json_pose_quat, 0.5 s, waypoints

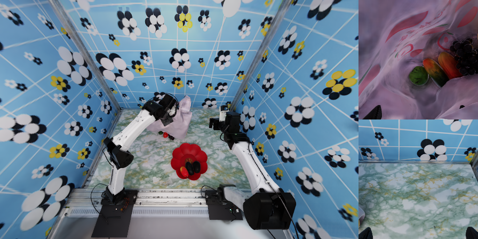R 396 -304 254, 86 1 -50, 1 -100 0, 92. L 436 45 249, 60 3 -80, -68 -50 -53, 80. Camera -47 -53 799, 64 0 -77, 0 -100 0
{"right": {"position": [0.396, -0.304, 0.254], "rotation": [0.002, -0.867, -0.004, -0.499], "gripper": 0.092}, "left": {"position": [0.436, 0.045, 0.249], "rotation": [0.170, -0.826, 0.467, -0.266], "gripper": 0.080}}

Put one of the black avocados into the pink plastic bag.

{"left": {"position": [0.304, -0.016, 0.255], "rotation": [-0.066, -0.959, 0.211, -0.178], "gripper": 0.069}}
